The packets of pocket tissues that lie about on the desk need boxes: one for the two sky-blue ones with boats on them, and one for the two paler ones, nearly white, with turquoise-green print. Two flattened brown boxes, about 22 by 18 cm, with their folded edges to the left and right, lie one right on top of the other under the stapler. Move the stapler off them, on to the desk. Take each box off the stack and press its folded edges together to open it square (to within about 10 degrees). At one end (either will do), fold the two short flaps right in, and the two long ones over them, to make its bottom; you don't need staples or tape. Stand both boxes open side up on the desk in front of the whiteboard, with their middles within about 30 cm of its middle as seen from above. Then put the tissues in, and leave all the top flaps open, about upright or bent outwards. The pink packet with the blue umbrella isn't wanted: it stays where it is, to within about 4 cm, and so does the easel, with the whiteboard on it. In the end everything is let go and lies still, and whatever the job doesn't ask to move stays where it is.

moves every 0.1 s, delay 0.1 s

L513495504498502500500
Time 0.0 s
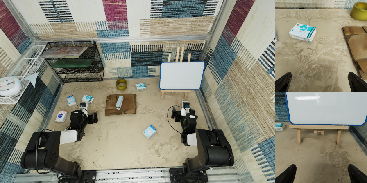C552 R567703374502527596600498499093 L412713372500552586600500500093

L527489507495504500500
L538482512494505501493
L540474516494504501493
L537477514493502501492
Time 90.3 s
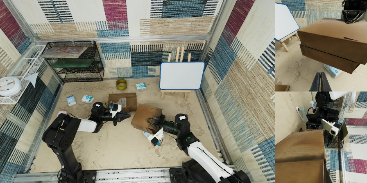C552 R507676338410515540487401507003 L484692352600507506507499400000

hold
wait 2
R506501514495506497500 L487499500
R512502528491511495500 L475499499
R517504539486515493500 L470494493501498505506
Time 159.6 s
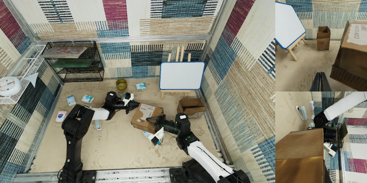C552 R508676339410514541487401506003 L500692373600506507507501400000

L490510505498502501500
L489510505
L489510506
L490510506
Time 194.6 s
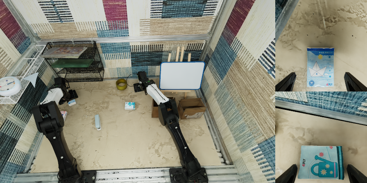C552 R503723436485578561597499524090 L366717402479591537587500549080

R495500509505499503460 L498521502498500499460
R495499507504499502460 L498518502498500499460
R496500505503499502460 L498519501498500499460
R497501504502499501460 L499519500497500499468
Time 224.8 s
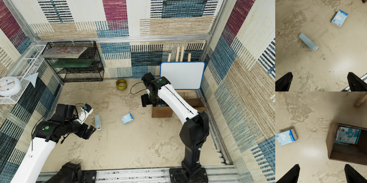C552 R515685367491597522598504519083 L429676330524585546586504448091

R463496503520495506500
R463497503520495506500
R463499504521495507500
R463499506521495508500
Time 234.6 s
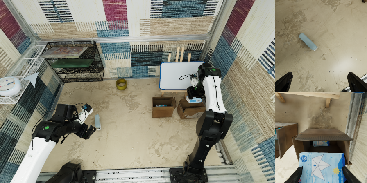C552 R583681374501599514600498506063 L429676330524585546586504448091

R502498496
R502498496
R501498496
R500498497
R500498497
R500498498
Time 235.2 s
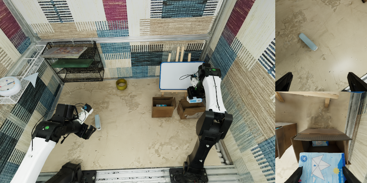C552 R583681374502599514600497506063 L429676330524585546586504448091

R500498499
R500498499
R500498500
R500498500
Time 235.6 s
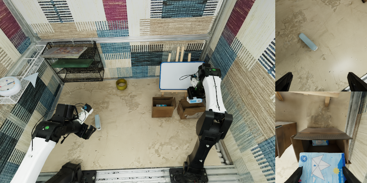C552 R583681374502599513600497506063 L429676330524585546586504448091

R500498500
R500498500
R500498501
R500498500
R500506501498500500490
R500514502496500500490
R501522504495500501490
R502530507493500501490
R502541508493500501490
R502547509494500501490
R501550507495500501490
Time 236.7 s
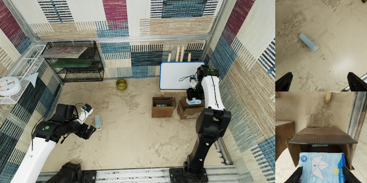C552 R584687374501600508600498506063 L429676330524585546586504448091

R501549508497500501490
R501546508
R501542508499500500490
R500539504497500500490
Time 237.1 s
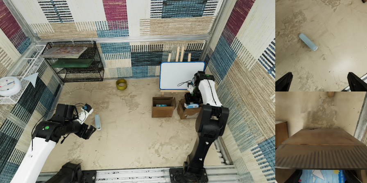C552 R584700374500600504600499506063 L429676330524585546586504448091

R499538499496500501490
R499529498496500501490
R499521498497500501490
R500513502499500500519
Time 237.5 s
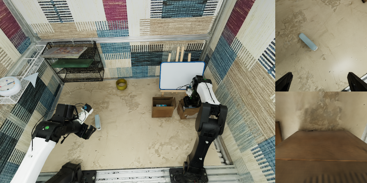C552 R584707374500600501600500506063 L429676330524585546586504448091

R500511501498500500519
R499511499498500500516
R499511498
R499510499
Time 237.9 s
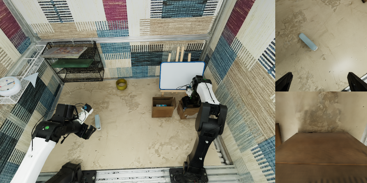C552 R584708374500600502600500506080 L429676330524585546586504448091

R499508499
R499504500
hold
R498485492496500501500
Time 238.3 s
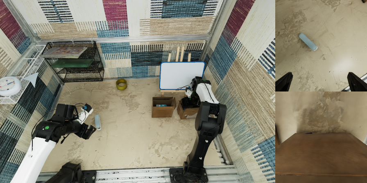C552 R584710374500600501600500506080 L429676330524585546586504448091

R497471485493500501500
R497455487496500501500
R498446491500500500500
R500441498505500499500
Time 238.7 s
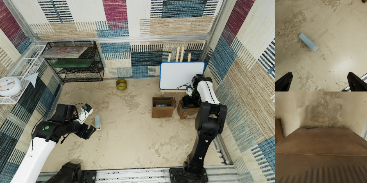C552 R584704373499600498600501506080 L429676330524585546586504448091

R500435503510500498500
R495429492516500499500
R489426476520501500500
R480438464519502501506
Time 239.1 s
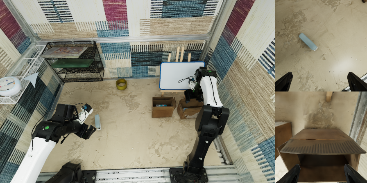C552 R584688375501600507600498506080 L429676330524585546586504448091

R473452464517502502506
R470470470515502503506
R468479477515501504500
R477484488512501504500
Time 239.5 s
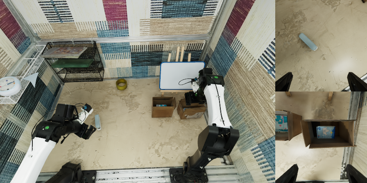C552 R578675361502598521600497505088 L429676330524585546586504448091

R480480491514502503500
R481479492514502503500
R479481489513502503500
R485481492511502502500
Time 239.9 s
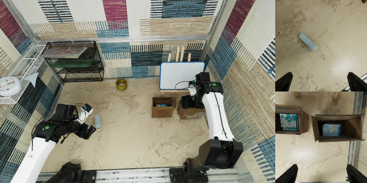C552 R572673356500596529600498504088 L429676330524585546586504448091

R488482495511502502505
R489486496509502502505
R489487495509501501500
R490485495509501501500
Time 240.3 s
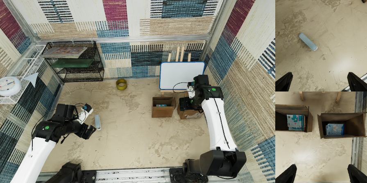C552 R568671354499594534600500503093 L429676330524585546586504448091

R491485496509501501500
R492485496509501501500
R492486496508501501500
R493487496508501500500
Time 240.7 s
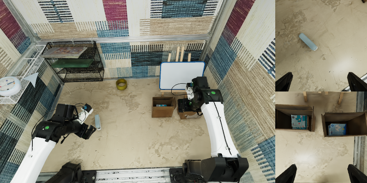C552 R565670352499593537600500503093 L429676330524585546586504448091

R495487498508501500500
R497489500507501500500
R499489502506501500500
R499490502506501501500
